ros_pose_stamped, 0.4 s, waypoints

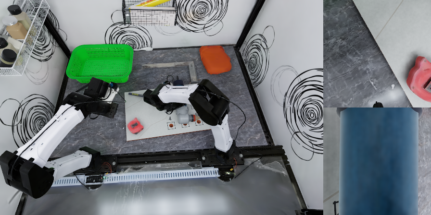R 294 -134 65, 44 -59 -68, 1 -75 66, 58. L 223 204 148, 36 -16 -92, -41 -91 0, 0. Camera -158 -16 858, 47 -1 -88, -6 -100 -2
right_pose: {position: {x: 0.2940, y: -0.1345, z: 0.0654}, orientation: {x: 0.911, y: 0.085, z: 0.211, w: 0.343}}
right_gripper: {position: 0.0579}
left_pose: {position: {x: 0.2228, y: 0.2041, z: 0.1485}, orientation: {x: 0.958, y: -0.205, z: 0.194, w: 0.040}}
left_gripper: {position: 0.0000}

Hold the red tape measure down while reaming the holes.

right_pose: {position: {x: 0.2927, y: -0.1347, z: 0.0442}, orientation: {x: 0.912, y: 0.082, z: 0.214, w: 0.339}}
right_gripper: {position: 0.0161}
left_pose: {position: {x: 0.2227, y: 0.2041, z: 0.1483}, orientation: {x: 0.959, y: -0.205, z: 0.194, w: 0.040}}
